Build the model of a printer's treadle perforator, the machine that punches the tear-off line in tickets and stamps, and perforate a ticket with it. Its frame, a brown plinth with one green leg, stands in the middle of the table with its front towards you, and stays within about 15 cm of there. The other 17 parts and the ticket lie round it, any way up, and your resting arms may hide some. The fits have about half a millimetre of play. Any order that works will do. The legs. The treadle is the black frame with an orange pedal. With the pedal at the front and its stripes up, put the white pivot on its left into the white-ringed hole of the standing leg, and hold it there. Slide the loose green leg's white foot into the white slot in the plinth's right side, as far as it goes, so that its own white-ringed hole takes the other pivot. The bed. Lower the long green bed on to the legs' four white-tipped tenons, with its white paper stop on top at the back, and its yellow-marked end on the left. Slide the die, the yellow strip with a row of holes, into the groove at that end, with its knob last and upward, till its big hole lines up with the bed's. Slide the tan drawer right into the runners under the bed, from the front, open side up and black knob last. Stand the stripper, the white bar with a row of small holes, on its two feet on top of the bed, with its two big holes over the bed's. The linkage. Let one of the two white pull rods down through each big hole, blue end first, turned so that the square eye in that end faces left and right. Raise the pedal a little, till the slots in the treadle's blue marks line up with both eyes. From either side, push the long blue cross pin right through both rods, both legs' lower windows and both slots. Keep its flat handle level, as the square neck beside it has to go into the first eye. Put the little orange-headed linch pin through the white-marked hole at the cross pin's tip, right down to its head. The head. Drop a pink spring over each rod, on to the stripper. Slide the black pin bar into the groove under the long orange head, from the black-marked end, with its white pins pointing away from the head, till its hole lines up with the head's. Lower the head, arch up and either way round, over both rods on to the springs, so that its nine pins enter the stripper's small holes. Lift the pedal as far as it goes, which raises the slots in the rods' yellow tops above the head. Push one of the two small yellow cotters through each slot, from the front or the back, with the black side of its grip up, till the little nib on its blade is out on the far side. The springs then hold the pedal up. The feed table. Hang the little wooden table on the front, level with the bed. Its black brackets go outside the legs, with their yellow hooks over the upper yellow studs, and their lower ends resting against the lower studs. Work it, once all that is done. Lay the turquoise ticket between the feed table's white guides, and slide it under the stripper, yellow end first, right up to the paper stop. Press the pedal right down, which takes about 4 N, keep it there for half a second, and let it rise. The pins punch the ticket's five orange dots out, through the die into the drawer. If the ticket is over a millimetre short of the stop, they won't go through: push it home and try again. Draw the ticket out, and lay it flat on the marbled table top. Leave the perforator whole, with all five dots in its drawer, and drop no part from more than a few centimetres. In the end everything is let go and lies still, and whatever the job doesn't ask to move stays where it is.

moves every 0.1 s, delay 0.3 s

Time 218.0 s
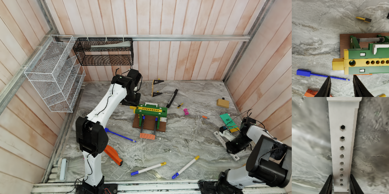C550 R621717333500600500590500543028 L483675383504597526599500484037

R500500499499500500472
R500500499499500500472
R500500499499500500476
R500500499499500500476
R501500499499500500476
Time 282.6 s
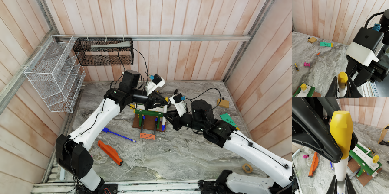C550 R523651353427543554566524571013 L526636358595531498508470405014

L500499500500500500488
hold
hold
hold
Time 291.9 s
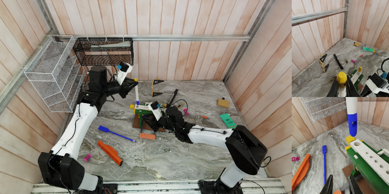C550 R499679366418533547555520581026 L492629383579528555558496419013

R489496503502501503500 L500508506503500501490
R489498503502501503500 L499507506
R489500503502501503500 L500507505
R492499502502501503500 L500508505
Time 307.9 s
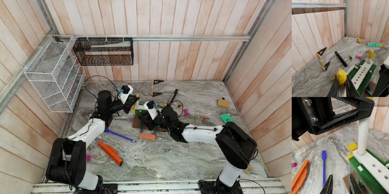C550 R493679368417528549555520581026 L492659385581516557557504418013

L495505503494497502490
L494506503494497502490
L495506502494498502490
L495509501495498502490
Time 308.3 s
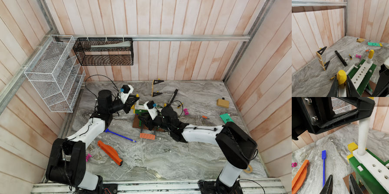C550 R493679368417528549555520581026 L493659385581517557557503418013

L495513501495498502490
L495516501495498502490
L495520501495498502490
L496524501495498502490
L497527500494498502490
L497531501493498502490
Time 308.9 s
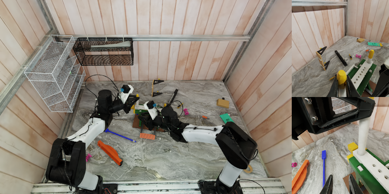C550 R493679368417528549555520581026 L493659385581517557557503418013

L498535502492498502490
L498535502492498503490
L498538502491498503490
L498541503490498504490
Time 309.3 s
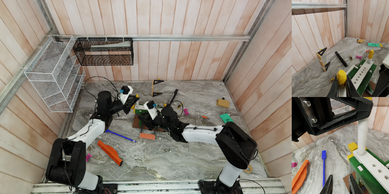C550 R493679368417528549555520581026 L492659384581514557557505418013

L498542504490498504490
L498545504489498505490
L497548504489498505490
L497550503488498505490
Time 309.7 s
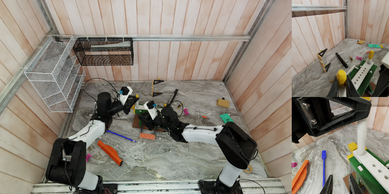C550 R493679368417528549555520581026 L492659384581512557557506418013

L497550503488497506490
L497550503487497506490
L497550504487497507490
L497550504486497507490
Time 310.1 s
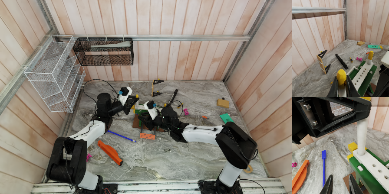C550 R493679368417528549555520581026 L492659384582510557557506418013

L497550504486497507490
L497550504486497507490
L497550504486497507490
L497550504486497507490
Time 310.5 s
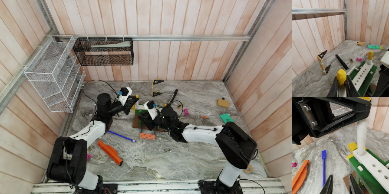C550 R493679368417528549555520581026 L492659384582509557557507418013

L497550504486497507490
L497550504486497507490
L497550504486497507490
L497550504486497507490
L497550504486497507490
L500500500500500500490
hold
L500502500
L500502501
L499502502498499500490
L498502503497499499490
L497502504496500499490
L497501504495500498490
L498501504494500497490
L498501505493501497490
L499501505494501497490
L499501504494501498490
L499500504495501498490
L499500504495501498490
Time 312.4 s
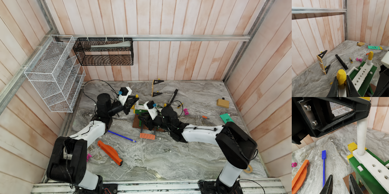C550 R493679368417528549555520581026 L492659384582509557557505418013

L499500504495501498490
L499500503496500498490
L500497502
L500496500
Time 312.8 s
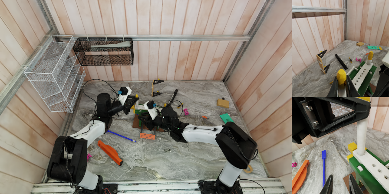C550 R493679368417528549555520581026 L492660385582510557557503418013

L500496500
L500497500
L500497500
L501497500
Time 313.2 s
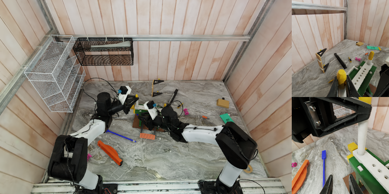C550 R493679368417528549555520581026 L492660385582511556557500418013

L501497500
L501497500
L501497499
L502498499504499500490
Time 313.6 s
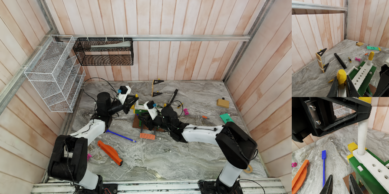C550 R493679368417528549555520581026 L491660385582511556557499418013

L503498498506498500490
L502502498506498500490
L501507499505498500490
L501511499505498501490
L501514500504498501490
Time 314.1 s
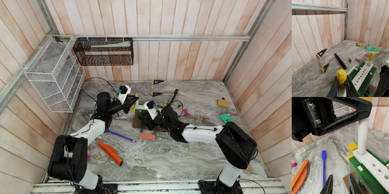C550 R493679368417528549555520581026 L491659385582510557557499418013

L501517501504498501490
L501518501503498501490
L501517501504498501490
L500515501504498501490
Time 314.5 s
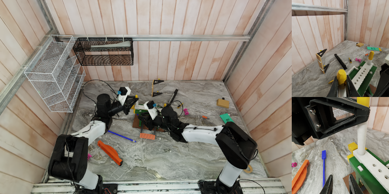C550 R493679368417528549555520581026 L491661385582508557557500418013

L500511500504498501490
L501511500503498501490
L500511500503498501490
L500514500502498501490
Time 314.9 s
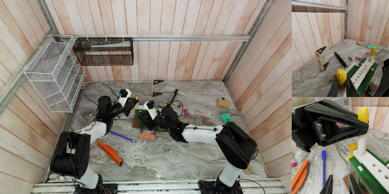C550 R493679368417528549555520581026 L492665385582509557557500418013

L500516500501498502490
L501515500
L500511499
L500509499
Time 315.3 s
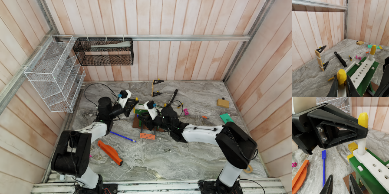C550 R493679368417528549555520581026 L492667385582509557557500418013

L500508499
L500508499
L500509499
L500508499
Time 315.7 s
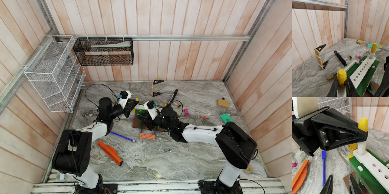C550 R493679368417528549555520581026 L492668385582509557557499418013

L500507499
L500504500
hold
hold
hold
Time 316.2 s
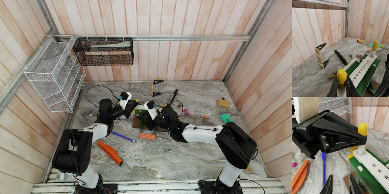C550 R493679368417528549555520581026 L492670385581509558558501419013

hold
hold
L500501501
L500503501
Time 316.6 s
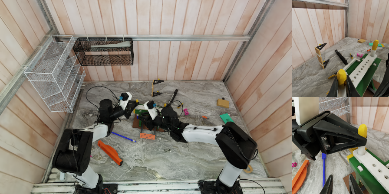C550 R493679368417528549555520581026 L492671385581509558558502419013

L500503501500500499514
L500502500500500499512
L499500500500500499510
L500500500
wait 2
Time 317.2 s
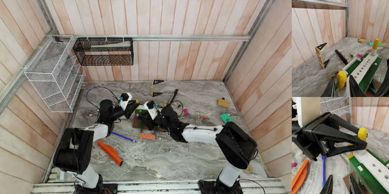C550 R493679368417528549555520581026 L492671385581509558558502419024

hold
hold
hold
hold
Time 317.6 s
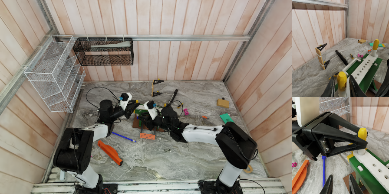C550 R493679368417528549555520581026 L492671385581508558558503419024

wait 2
R504504500496500496500 L489499493499499500500
R509508500493500492500 L479498487
R510504500493500491500 L475503481493499501500
R510493502495499493500 L476502480488499500500
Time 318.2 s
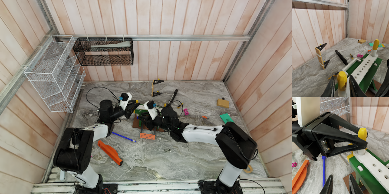C550 R493679368418528549555520581026 L492671385581508558558502419024

R510482502498499495500 L479512478473494496500
R510477501499498496500 L479526476458489492500
R510478499499498496500 L477528477451481490500
R510480498498498496500 L474524480451474490500
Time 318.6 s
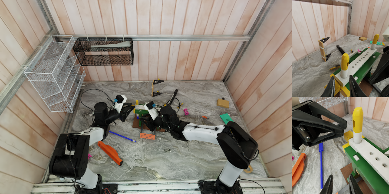C550 R496684368421540547558521579026 L484674381578513561562495421024

R511482498498498496500 L476523481452470492500
R511483498498499497500 L477523481454468494500
R512482498498499497500 L479525481454467497500
R512481497498499497500 L481522479456467499500
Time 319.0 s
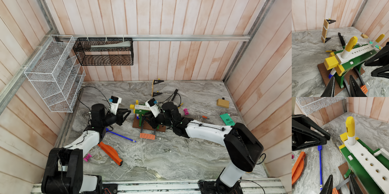C550 R499681369423545546559520578026 L478679375570532564571461442024

R512480497498499497500 L480520475458466502500
R513481497498499497500 L479520470459465504500
R516487493495499495500 L476519465461463508500
R519494490493499493500 L474517461462462511500
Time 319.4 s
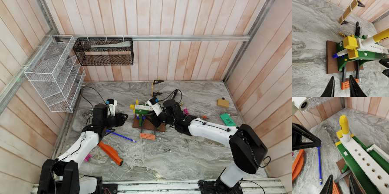C550 R503679369426550545560520577026 L474686371552558562580442487024

R525498485489499490500 L470514460465460515500
R530501482487499489500 L467512459467459519500
R533493484489500490500 L464509461472458523505
R535486486491501492500 L462504462477458526505
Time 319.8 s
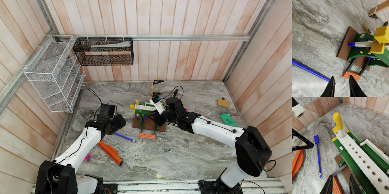C550 R508679369430557543563521575026 L470691363530581550580450533024

R534480488493502494500 L467497479489457526500
R534477489494502495500 L472492494499457525500
R538485482491502492500 L484502498500464524500
R542493475487502490500 L493513496497470521500
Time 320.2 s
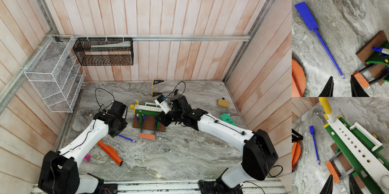C550 R517678366437567539567522571026 L465693356499594534568476569029

R550497467484504488500 L493525495494481521500
R556498463482505487500 L489531497493489520500
R565490464484509487500 L483527499496491517500
R571484467486512488500 L482522502500491513500
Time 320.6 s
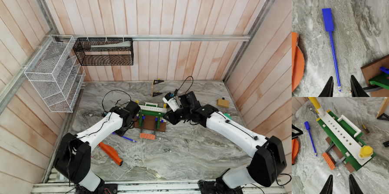C550 R529675364444574537572522565026 L466697357472592527547489588029

R576482468489516488500 L484510500501493510500
R577484469491518488500 L485502496500495509500
R576487472494520489500 L486498493498498508500
R576488476497522489500 L486497491497499508500
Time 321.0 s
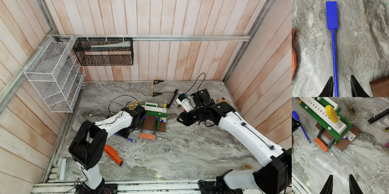C550 R548671358456584533582522553026 L466708359460589522539495592029

R577490475498526489500 L486497490496499508500
R577492472497528489500 L486497489495500508500
R574497465496530489500 L486498489495500507500
R571502460494531490500 L489499490495500506500
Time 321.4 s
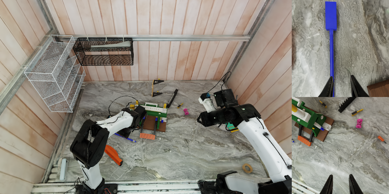C550 R572665353473587541594515529026 L466709360459588523536492593029

R561505460494530492500 L492499491496500504500
R553507462495529494500 L496499494497500503500
R539507468496523496500 L498500497
R530506473497519497500
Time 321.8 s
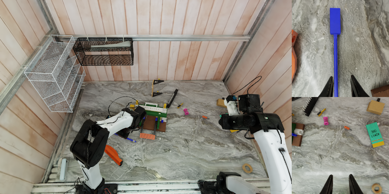C550 R596662346497587549600505496026 L463708359455586522537496593029

R516506481496512499500
R506507487496506500500
R500507490495503501500
R499507491495502501500
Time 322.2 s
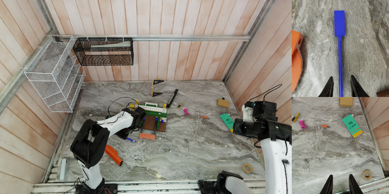C550 R610661339514587548596500472026 L462708357452586519537499593029

R499506491496501501500
R499506491496501501500
R498506493496501501500
R499504494
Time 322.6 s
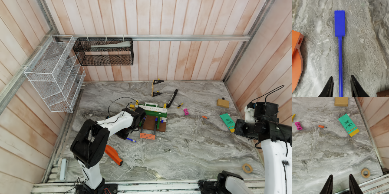C550 R611662338516587547595500469026 L462708357452586519536499593029

R499502496
hold
hold
hold
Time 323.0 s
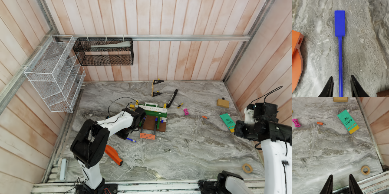C550 R611663336515588544595499468026 L462708357452586519536499593029

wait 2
L499508506501502497500
L496515510501503496500
L495519510500503495500
L493521506498503497500
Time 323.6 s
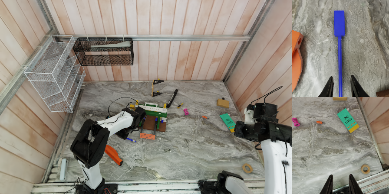C550 R611663336516589543595499468026 L462708358453586520536499593029

L494520503498503498500
L495518500498503498500
L494515497497502499500
L494513496496501499500
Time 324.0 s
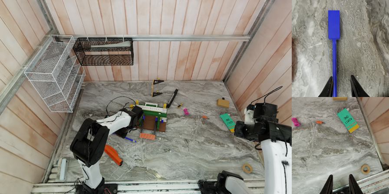C550 R611663336516589543595499468026 L460712361455587522537495593029

L494513494496501499500
L493513492495500500500
L494512491495500500500
L496510492496501500500
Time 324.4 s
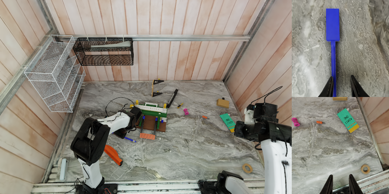C550 R611663336516589543595499467026 L459715362455587522537496593029

L497508493496501499500
L497507493497501499500
L498506494497501499500
L498506494497501499500
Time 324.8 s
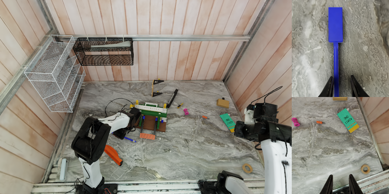C550 R611663336516589543595499467027 L457717361454587520536498593029

L498505494497501499500
L499504495
L499502497
L500502498
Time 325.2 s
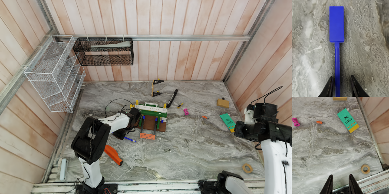C550 R611663336516589543595499467026 L457717361454587519536498593029

L500502498
L500502498
L500502498
L500501498
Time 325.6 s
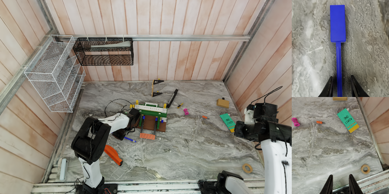C550 R611663336516589543595499467027 L457718360454587519537500593029

L500501498
L500501498
L500502498
L500501498
L500501498
L500501498499500500481
L500501498499500500481
L501501500500500500490
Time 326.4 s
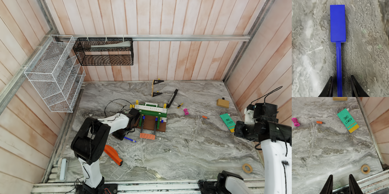C550 R611663336516589544595499467027 L457718360455587519537499593029

L502501501
L502501502
L502501502
L502501502501500499491
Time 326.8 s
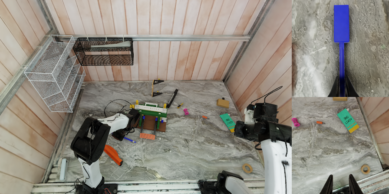C550 R611663336516589544595499467027 L456718359454587517537501593010

L502501502501500499491
L502501502501500499494
L502501502501500499494
L502501502501500499494
L502501502
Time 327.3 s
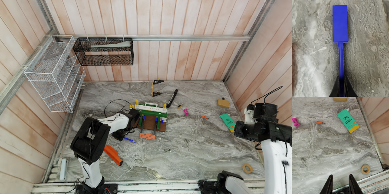C550 R611663336516589544595499467027 L456718359454587517537501593007

L502501502
L502492502
L502482502
L502475502
L503467503
L502469505
L501473507504500501494
L499479506503501502494
L499482507503501502494
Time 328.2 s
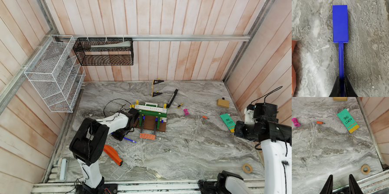C550 R611663336516589544595499467027 L456716358456589515537502593007

L500482508504501502494
L500482509505501502494
L500484509505501502494
L499488506504501502494
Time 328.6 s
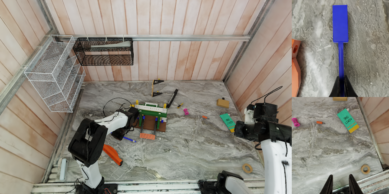C550 R611663336516589544595499467027 L457714357457589514537503593007

L498493503502501503494
L498497501
hold
hold
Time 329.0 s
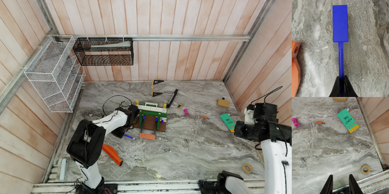C550 R611663336516589544595499467027 L457710359457589517537500593007

hold
hold
hold
hold
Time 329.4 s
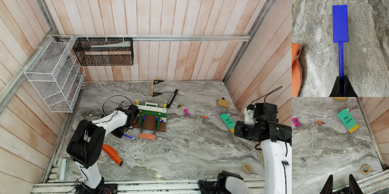C550 R611663336516589544595499467027 L456709359455587517537500593007

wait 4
R490495507501481496500 L504494496499503500494
R480491514501461493500 L508487492499506500494
R472484520503450492500 L509475480494515501494
R467477525505446493500 L508466470489523503494
R463474526508446495507 L511455464488534503494
R460476523508446495507 L515450460488542503494
